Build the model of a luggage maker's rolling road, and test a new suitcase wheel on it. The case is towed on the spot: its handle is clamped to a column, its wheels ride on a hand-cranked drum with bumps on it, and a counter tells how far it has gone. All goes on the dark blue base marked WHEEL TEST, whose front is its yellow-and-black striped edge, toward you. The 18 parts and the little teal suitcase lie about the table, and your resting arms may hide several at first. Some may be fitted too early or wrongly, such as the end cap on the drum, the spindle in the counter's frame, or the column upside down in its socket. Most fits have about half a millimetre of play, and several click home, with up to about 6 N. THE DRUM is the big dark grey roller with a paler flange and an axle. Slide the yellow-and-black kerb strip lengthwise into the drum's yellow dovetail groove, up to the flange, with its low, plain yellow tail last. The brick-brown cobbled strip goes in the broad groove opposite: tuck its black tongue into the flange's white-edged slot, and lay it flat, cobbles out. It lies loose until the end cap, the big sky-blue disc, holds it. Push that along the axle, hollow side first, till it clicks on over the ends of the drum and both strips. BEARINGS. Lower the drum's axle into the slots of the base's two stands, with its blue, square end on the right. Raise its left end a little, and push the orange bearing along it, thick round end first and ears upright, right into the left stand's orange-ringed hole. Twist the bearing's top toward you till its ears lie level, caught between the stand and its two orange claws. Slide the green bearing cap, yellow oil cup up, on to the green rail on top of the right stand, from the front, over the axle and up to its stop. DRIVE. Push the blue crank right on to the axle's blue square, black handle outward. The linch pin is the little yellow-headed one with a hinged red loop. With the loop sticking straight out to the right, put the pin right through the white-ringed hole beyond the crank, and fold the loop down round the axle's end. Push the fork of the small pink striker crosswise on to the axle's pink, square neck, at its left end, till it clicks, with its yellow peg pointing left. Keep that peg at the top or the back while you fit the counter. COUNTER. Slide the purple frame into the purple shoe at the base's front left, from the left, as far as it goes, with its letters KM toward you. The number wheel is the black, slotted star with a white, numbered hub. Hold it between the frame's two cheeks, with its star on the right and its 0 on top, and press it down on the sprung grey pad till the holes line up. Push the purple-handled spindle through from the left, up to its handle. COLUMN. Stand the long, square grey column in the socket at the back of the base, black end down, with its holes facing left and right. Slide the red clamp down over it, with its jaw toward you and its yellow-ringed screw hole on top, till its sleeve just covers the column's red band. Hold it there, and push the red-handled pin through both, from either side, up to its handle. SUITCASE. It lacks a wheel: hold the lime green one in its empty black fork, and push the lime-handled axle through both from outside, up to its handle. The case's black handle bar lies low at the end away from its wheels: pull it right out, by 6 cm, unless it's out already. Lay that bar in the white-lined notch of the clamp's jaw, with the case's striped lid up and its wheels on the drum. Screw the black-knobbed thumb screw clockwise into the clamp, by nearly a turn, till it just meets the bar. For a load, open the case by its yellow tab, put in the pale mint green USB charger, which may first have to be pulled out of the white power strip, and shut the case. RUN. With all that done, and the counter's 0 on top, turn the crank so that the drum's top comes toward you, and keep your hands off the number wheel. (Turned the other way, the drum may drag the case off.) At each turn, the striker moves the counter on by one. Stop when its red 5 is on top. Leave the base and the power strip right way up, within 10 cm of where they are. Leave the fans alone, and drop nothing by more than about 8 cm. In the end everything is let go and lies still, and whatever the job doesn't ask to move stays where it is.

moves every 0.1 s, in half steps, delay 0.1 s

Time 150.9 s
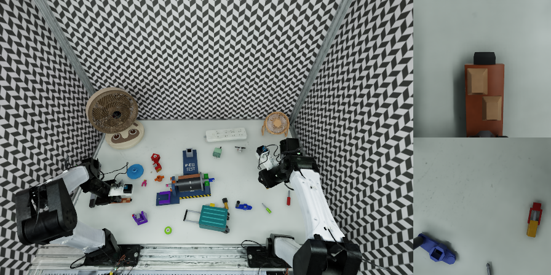C551 R558681339477592532587505548038 L404712328525597502506501400011

R451504510497464519500 L561434503496490499490
R451504508497464519500 L562436498493486497490
R449504508495464521500 L564434498493486497490
R460500504497472517500 L544450497497486496490
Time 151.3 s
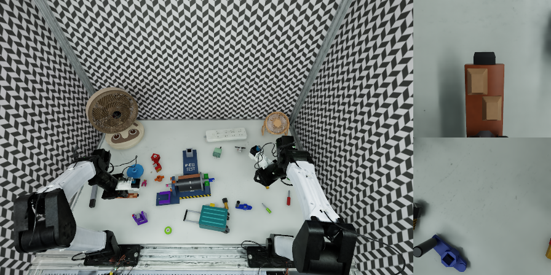C551 R553683341466591524579514560032 L414702330525597500504499400011

R460500502497472517500 L545450501497486496490
R456502501497470519500 L554448506497486496490
R450506502494466523500 L569438516499488496490
R447508500494466525500 L576440523499488494490
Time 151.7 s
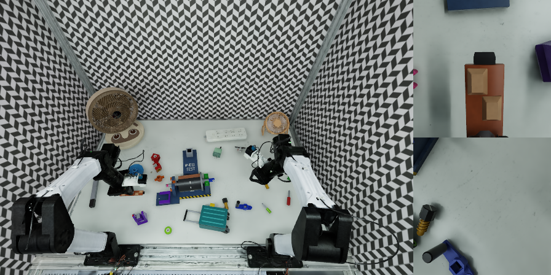C551 R548685343457589517570520569032 L423695330525597498505497400011

R447506500494466527500 L574448523497486494490
R445502498496466527500 L575454525495484493490
R457496499497474523500 L551470518495486495490
R457498497497476523500 L554474520495486495490
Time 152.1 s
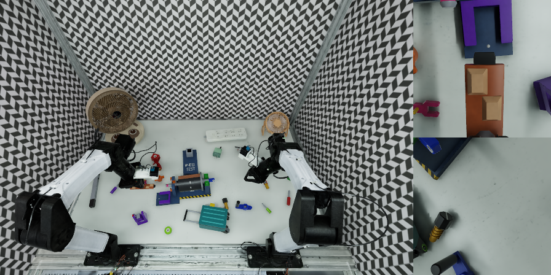C551 R543688344447584508557529577032 L435688334526597498505496400011

R457498495496474527500 L562474523495486495490
R451502498494472529500 L580470532497490492490
R459500494496478525500 L559474525499490492490
R459498494496478525500 L558478523499488492490
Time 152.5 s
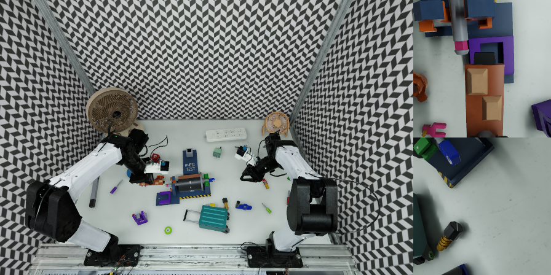C551 R538690345439579501546534582032 L445685337526596495506493400011

R455496495496476529500 L566480522499488494490
R451502496495474533500 L585478527499490494490
R458500492494480527500 L564482522499492494490
R458498490494482529500 L562484519499490494490
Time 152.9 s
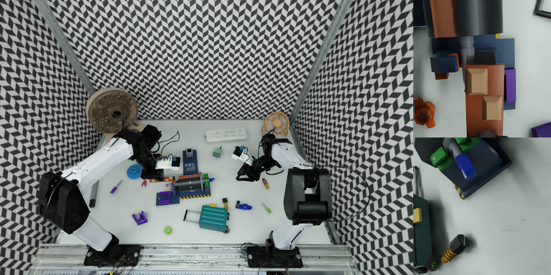C551 R534692346432573494534539586032 L456683340527596494507492401011

R457496495497482531500 L569484516499490492490
R451500498495480535500 L588482517499490492490
R449504498494478539500 L597488511499492492490
R449502498496480541500 L586492509497490492490
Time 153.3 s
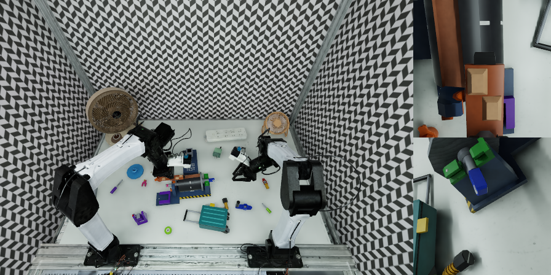C551 R529694347424564488521542588032 L467682341527596492507490401011

R453498497496484539500 L574496509499490492490
R463492494497488531500 L552494512501490492490
R461494496497490533500 L535504515503490491490
R461496498495492535500 L523512517503490491490
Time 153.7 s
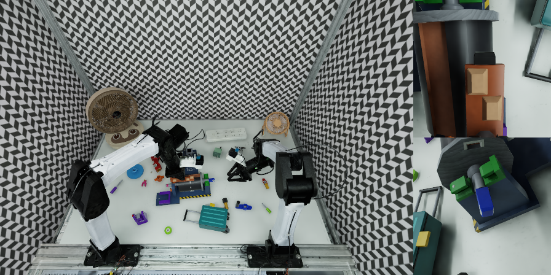C551 R524697348417553482508544590032 L476683340527596490508487401011

R461500498493492535500 L519518519505492491490
R465500497493494531500 L517522516503494493490
R469494497494496529500 L514516512503496493490
R471492496494498527500 L514508512503496493490
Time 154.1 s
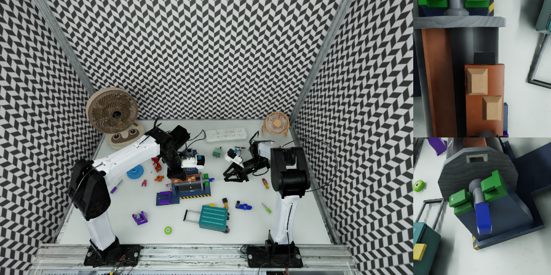C551 R520700349412542479499543590032 L477686341528596490510487401011

R473494496494498525500 L512502510503496493490
R475496498492498524500 L512500510503496493490
R477496497491498522500 L512500510503496493490
R481492495491500518500 L512500510503496493490
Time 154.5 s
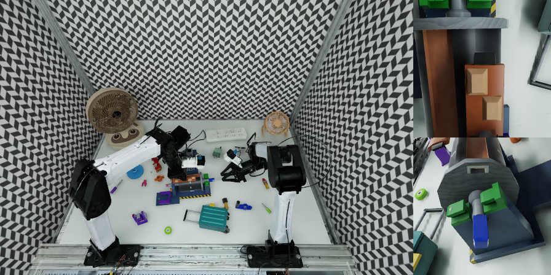C551 R517701350409534478494541591032 L478686341528596491510487401011

R485490492490500512500 L509502509503498493490
R488488490489500510500 L507502505
R490490489489500508500
R490490489489500506500
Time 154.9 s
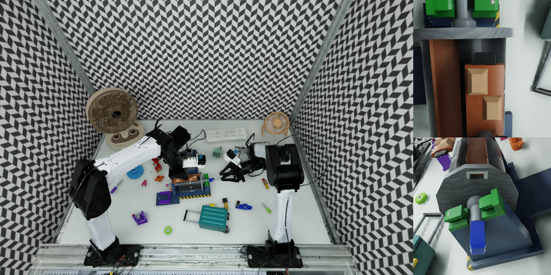C551 R516701351408531478492540591032 L479687342530595492511488401011

R492492489487500506500
R493494491488500504500
R495496495490500504500
R497498496
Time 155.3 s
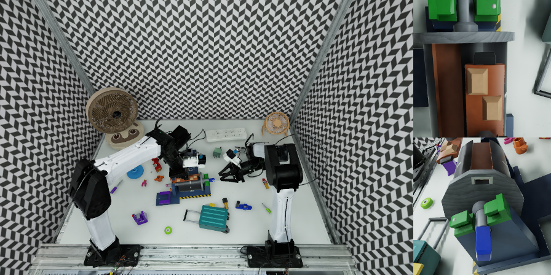C551 R515700350407528477491543590032 L479686343531595492511488401011

hold
hold
hold
hold
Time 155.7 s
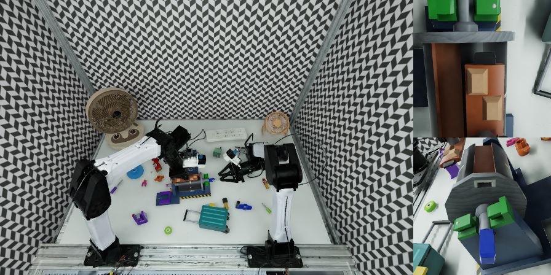C551 R515700349407527477491545589032 L479687342531595492511488401011

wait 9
R485506496
R471510494504500499500
R466510491
R467504493
R474492504507504503500
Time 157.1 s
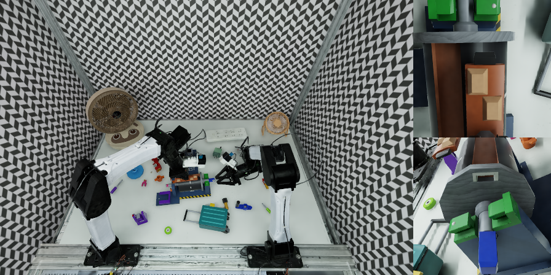C551 R511704347408528474489547588032 L479687342531595492511488401011

R477484510509506503500
R481482507509506503500
R485480506507504503500
R485480506507504505500
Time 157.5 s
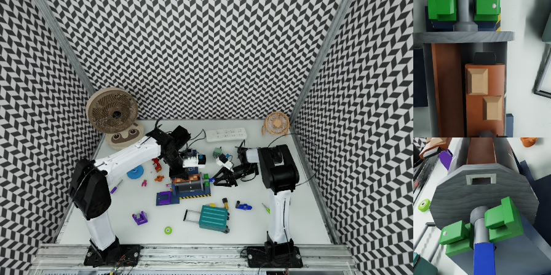C551 R508705347408529475490546588032 L479687342531595492511488401011

R483482507507504505500
R482482503507504505500
R486480502507502505500
R493476507509502505500
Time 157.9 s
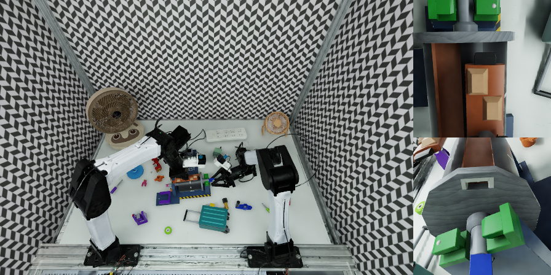C551 R505706346408529475491547588032 L479687342531595492511488401011

R497474509507502505500
R499474506507502505500
R499474506507502505500
R499474506507502505500
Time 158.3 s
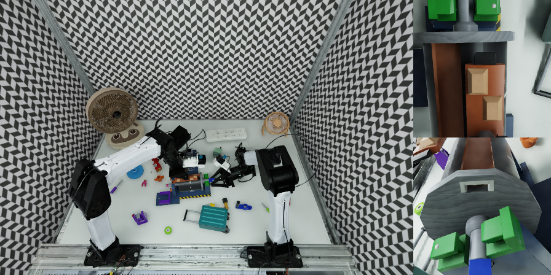C551 R505706346408529475491546588032 L479686342531595492511488401011

R499478506507502505500
R501486504505502503500
R500496500
hold
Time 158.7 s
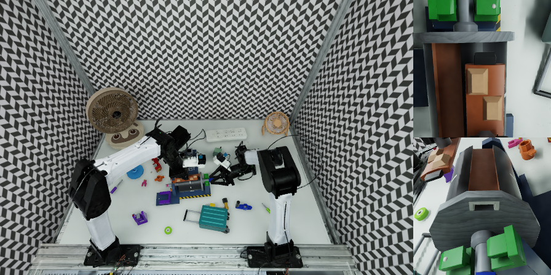C551 R504703347407528477490543590032 L479686342531595492511488401011

R502504498
hold
hold
R502500500500500500468
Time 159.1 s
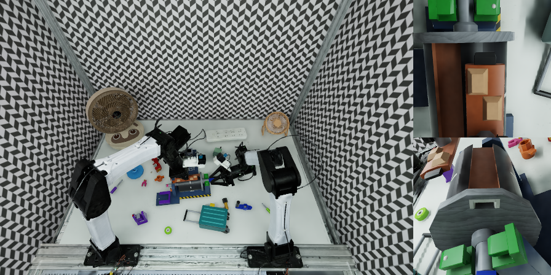C551 R504703347407528477491543590032 L479686342531595492511488401011

R502500500500500500468
R500500500500500500488
R500500498500500500489
R500500500500500500488
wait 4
R506500501
R511502504
R509502503508500501490
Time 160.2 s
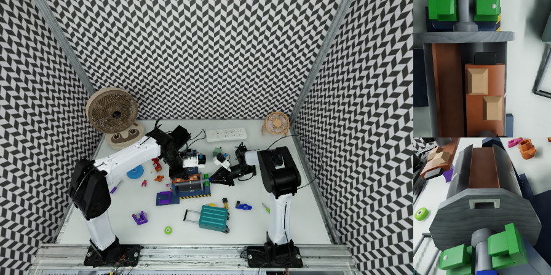C551 R504703347407528477490543590012 L479686342531595492511488401011

R509502503514500502490
R509502503527500502490
R507502503539500504490
R507502503549498504490
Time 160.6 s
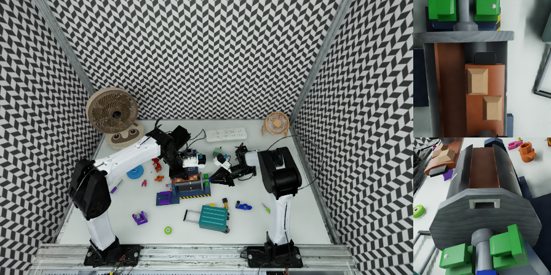C551 R504703347406528479489535593012 L479686342531595492511488401011

R507502503551498504490
R507502503551498504490
R507504503551498504490
R506504501543500503490
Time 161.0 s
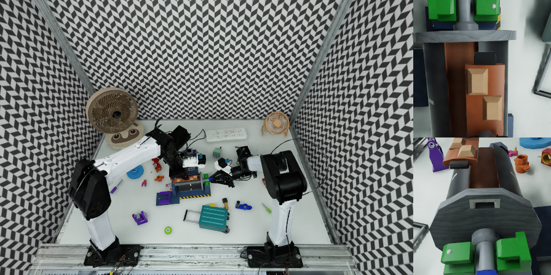C551 R504702347406529485487510599012 L479686342531595492511488401011

R506504501537500502490
R506506501522500501490
R506506501512500498490
R506506501
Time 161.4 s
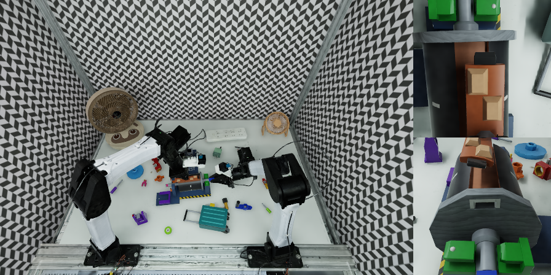C551 R504702347405529489486493599012 L479686342531595492511488401011

R506506501
R506506501
R506506501
R506506501
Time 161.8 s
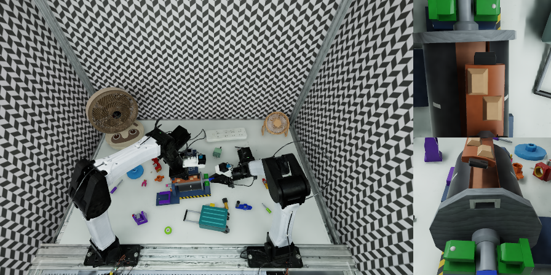C551 R504702347405529489486491599012 L479686342531595492511488401011

R506506501
R506506501 L500506500500498500490
R506506501 L500512498
R506506501 L500516498500496500490
R506506501 L503514504
R506506501 L507512509
R506506501 L508510511
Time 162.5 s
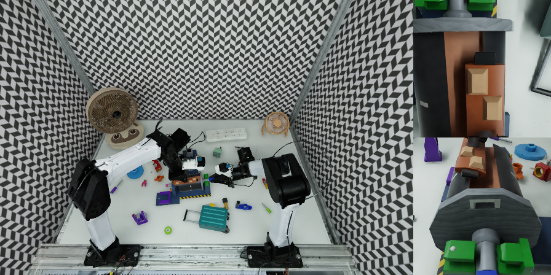C551 R504702347405529489486491599012 L478689341530595490512486402011

R506508501 L508512511
R506506501 L508508511
R506506501 L506504511
R506506501 L505502509
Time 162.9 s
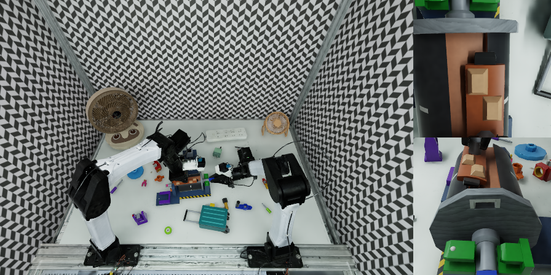C551 R504702347405529489486491599012 L479691341530595491512487402011

R506506501 L505502509
R506506501 L505502507
R506506501 L505502507
R506506501 L503502508
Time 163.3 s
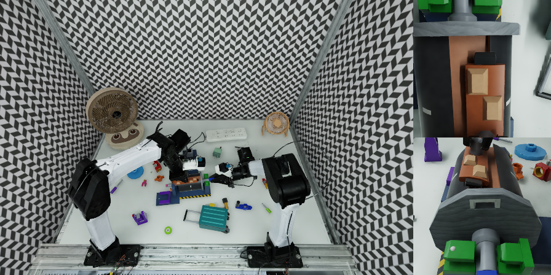C551 R504702347405529489486491599012 L479691342531595492512487402011

R506506501 L503502506
R506508501 L500504502
R506506501 L500504502
R506506501 L500504500
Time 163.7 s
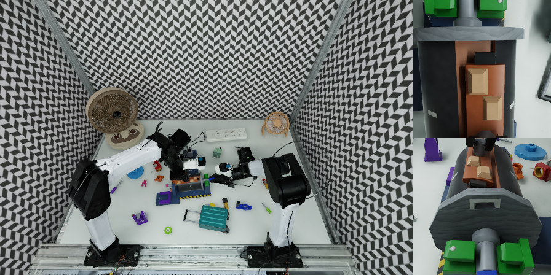C551 R504702347405529489486491599012 L479690342531595493513488401011

R506506501
R506506501
R506508501 L497502505
R506508501 L496500511
R506506501 L496500515
R506506501 L499500516
R506506501 L499500516500500502490
R506506501 L498502514
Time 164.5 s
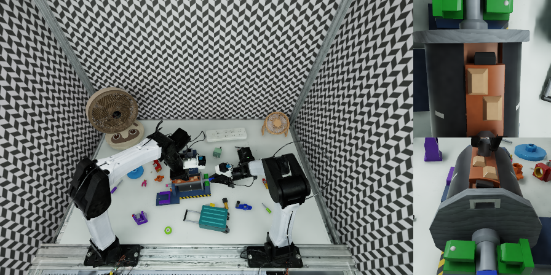C551 R504702347405529489486491599012 L479690343531595493513489402011

R506506501 L500502512507502503490
R506508499 L502502510511502504490
R506506501 L502504510515500504490
R506506501 L500506512519500503490
R506506499 L502502512523500503490
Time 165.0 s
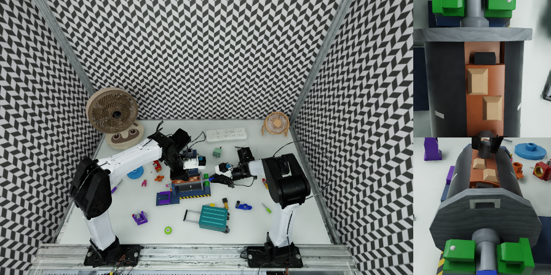C551 R504702347405530489486491599012 L479691343530595494513490401011

R506504501 L502498512525500502490
R506504501 L502500512525498502490
R506504501 L500500514525498502490
R506502501 L502502512521498503490
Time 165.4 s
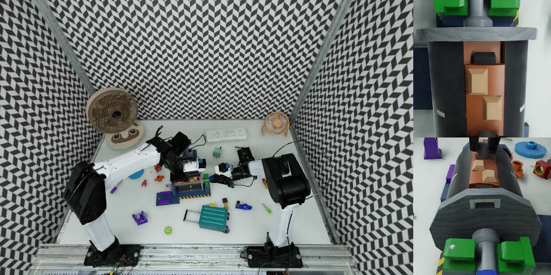C551 R504703347405530489486491599012 L479692343530595503513499401011

R506502499 L505502509517498503490
R506502501 L507502509514498502490
R504502499 L511502506512498502490
R506504499 L515502506508500501490
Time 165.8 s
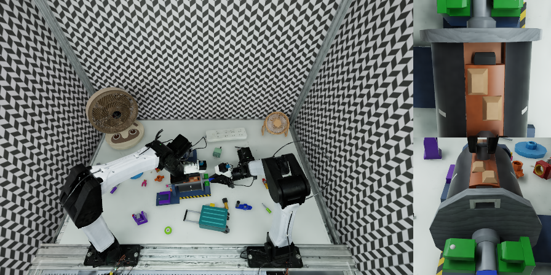C551 R504703347405530489486491599012 L479692343528595509514505401011

R504502499 L517502507506500501490
R506502499 L517502507
R506502499 L519502507
R504502499 L523502506
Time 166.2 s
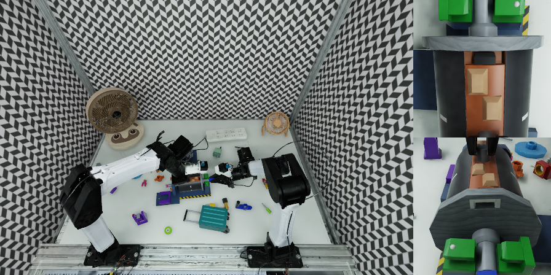C551 R504703347405530489486491599012 L481692343528595511514507401011

R504502499 L525502506
R506502499 L525502506
R506502499 L525502506
R506502501 L521502507
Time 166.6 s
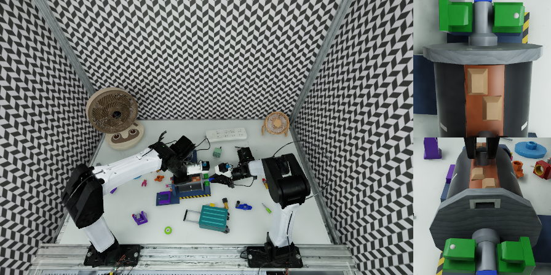C551 R504703347405530489486491599012 L482692343528595512514508401011

R506504499 L519502505
R504504499 L519502505
R506502499 L519502505
R506502499 L519502505
R504502499 L519502505
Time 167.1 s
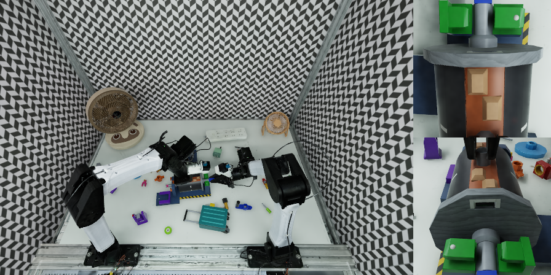C551 R504703347405530489486491599012 L482692343527596512514508401011

R504504499 L519502505
R506502499 L517504505
R506502499 L517504505
R504502499 L517504505
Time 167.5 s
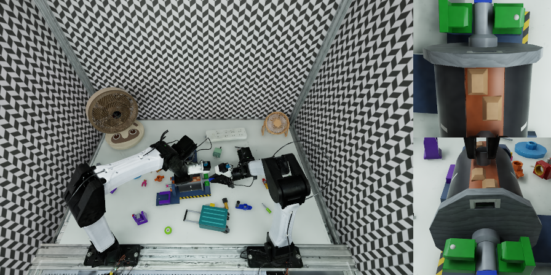C551 R504703347405530489486491599012 L482692343526596512514508401011

R502502500 L509502503500500498490
R500500502500500500490 L498500500500500500490
R500500500500500500516
R500500502500500500516
R500500502500500500514
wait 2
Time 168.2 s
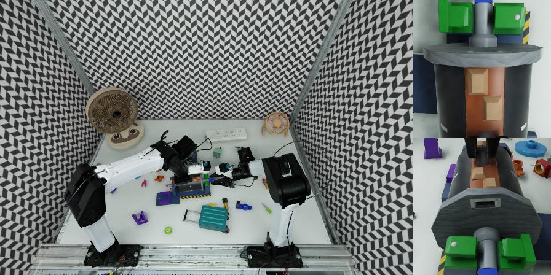C551 R505703347405531489486492599027 L482692343526596512514508401011

R496500503
R515494506
R533488507
R558476511497504492500
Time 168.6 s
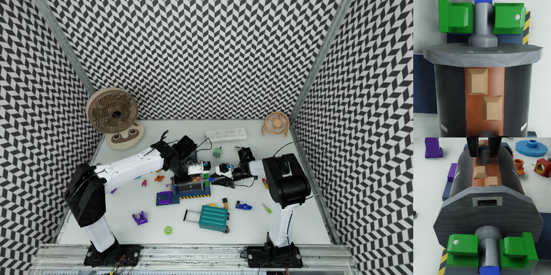C551 R506703347405531489486491599027 L482692343526596512514508401011

R571468511492508485500
R563470500484512474500 L500500500500500500514
R551476490478516463500 L500500500500500500514
R545482487473520458500 L492482499500500500512
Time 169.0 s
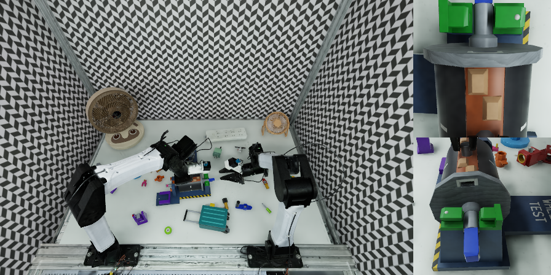C551 R516698351407536495493494600027 L483692343526596512514508401018

R545486493471526456500 L485464496
R548492497471530456500 L459450494494500501519
R551494500471534458500 L438438489491502497519
R541498502476528465500 L434442490491502497510
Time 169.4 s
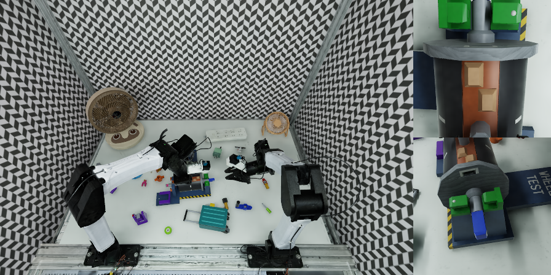C551 R522693349414552501503504600027 L481690343525596510514507401037

R539498502479528469500 L422458492488504498500
R539498502479528471500 L420476492484506499500
R541494504482530473500 L412486493482506499500
R543490503484532472500 L412494504486500500500
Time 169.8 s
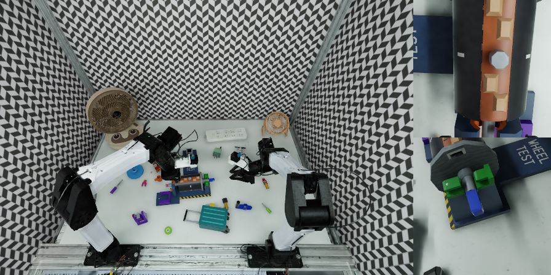C551 R527692348422562506516511598027 L469685345526596506517501401042

R543488503486532472500 L417500511488498502500
R545488501486532472500 L422508516491498505500
R547488501486534474500 L422516520491494507500
R547488501488536474500 L423524524491492509500
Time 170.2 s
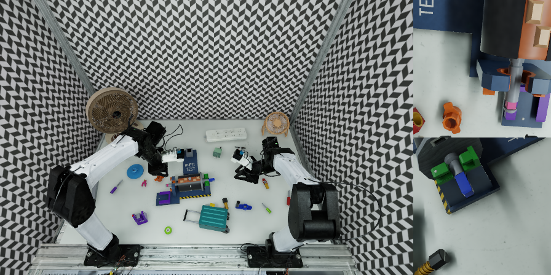C551 R532689347430571512531514594027 L455685350525597504522498402042

R547488501488536476500 L423532528490490512500
R546486499490536475500 L420536531492490515500
R548488499490536475500 L418534533493488517500
R548488497490538477500 L416530535497488517500
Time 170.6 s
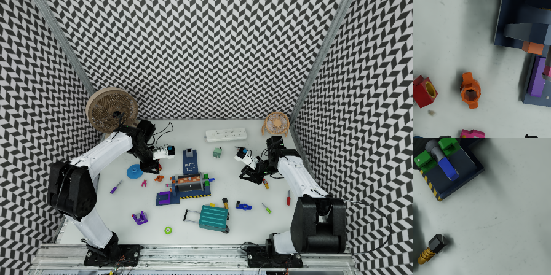C551 R538686346440578519546514588027 L444690355521598502529496404042

R550488496490538477500 L414530536497486517500
R550488496491540479500 L414532534497486517500
R552488496493540479500 L414534534497486517500
R552486494493540479500 L414534532497486517500
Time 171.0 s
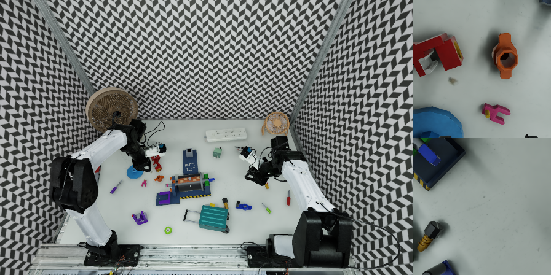C551 R544684344450583525560513579027 L431695361514599502538497408042

R551484492495540479500 L411534528497486517500
R549486492495538481500 L417530523497488517500
R540490498496530484500 L438520516498492512500
R540490498498530484500 L447518512498494512500
